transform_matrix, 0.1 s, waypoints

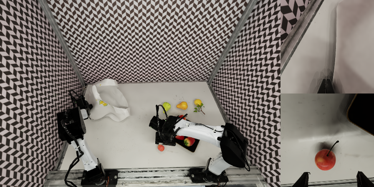R 164 -71 80, 0 0 -100, -14 -99 0, 65. L 461 481 22, 65 25 -72, 38 -93 1, 2. Camera -108 65 889, 63 0 -77, -2 -100 -2
right matrix: 0.990 -0.138 0.003 0.164 -0.138 -0.990 -0.004 -0.071 0.003 0.004 -1.000 0.080; gripper: 0.065
left matrix: 0.660 0.375 0.651 0.461 0.278 -0.927 0.252 0.481 0.698 0.015 -0.716 0.022; gripper: 0.002

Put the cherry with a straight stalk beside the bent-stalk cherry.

right matrix: 0.991 -0.135 0.000 0.164 -0.135 -0.991 -0.004 -0.071 0.001 0.004 -1.000 0.080
left matrix: 0.655 0.373 0.657 0.462 0.266 -0.928 0.262 0.484 0.707 0.003 -0.707 0.024; gripper: 0.000
